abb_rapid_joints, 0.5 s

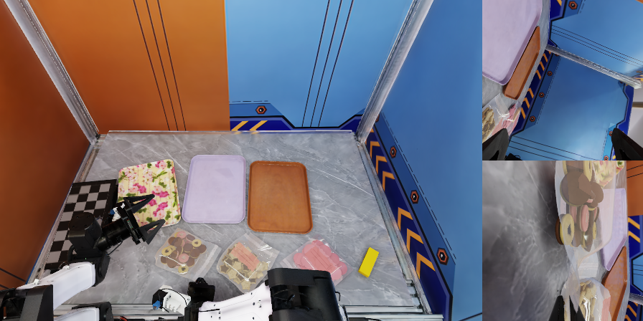R joints 93 111 68 -40 53 7, 114 56 62, 80 11 -59, 60 -18 78, 6. L joints 6 69 12 49 57 -104, 285 190 167, 62 -78 -7, 31 16 94, 94. Camera -128 -62 881, 64 0 -77, 0 -100 -1
T_ROB_R: MoveAbsJ [93.4,111.2,67.7,-40.3,52.8,7.0], vmax, fine, tool0;
T_ROB_R: g_MoveTo 5.6;
T_ROB_L: MoveAbsJ [5.6,68.6,12.2,48.8,56.9,-104.2], vmax, fine, tool0;
T_ROB_L: g_MoveTo 93.6;

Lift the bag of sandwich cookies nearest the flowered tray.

T_ROB_R: MoveAbsJ [98.6,111.8,64.4,-42.6,62.9,5.7], vmax, fine, tool0;
T_ROB_R: g_MoveTo 0.0;
